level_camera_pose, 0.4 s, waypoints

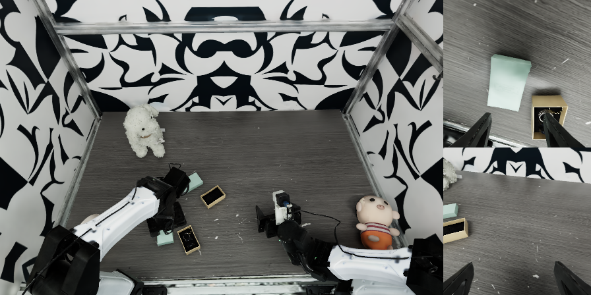R 169 779 356, -24 35 90, 97 -1 26, 90. L -158 811 297, -5 100 1, 92 4 40, 57. Camera 876, 1 80 60, 100 -1 0
R542695339476535590597499526090 L460703324495600501592504540057

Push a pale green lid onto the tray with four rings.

R542695339476535591597499526091 L455704325504599510598494520068
